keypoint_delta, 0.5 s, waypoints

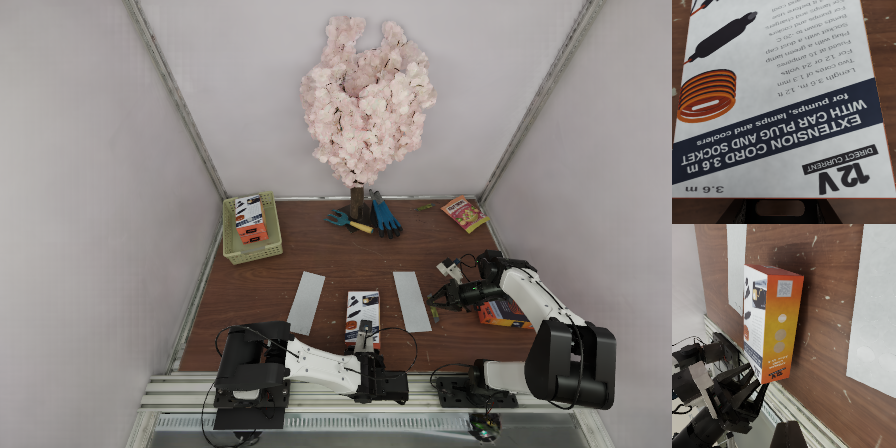R 259 746 324, -80 59 5, 60 80 3, 2. L 60 840 220, 8 77 64, 99 1 -14, 38. Camera 887, -2 77 64, 100 2 0

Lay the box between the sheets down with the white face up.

R500500500497496500503504500 L500509496496497506505496505
